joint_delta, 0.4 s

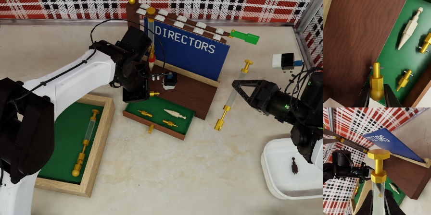R joints -6 75 34 15 -52 37, 354 -216 193, 65 71 -26, 24 -52 -82, 14. L joints -32 126 101 -47 10 58, 411 20 64, 17 -31 -94, -98 -1 -17, 18. Camera -6 0 755, 47 -4 -88, -2 -100 3

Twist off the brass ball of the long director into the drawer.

R500500500500500500486 L509534484516504509495
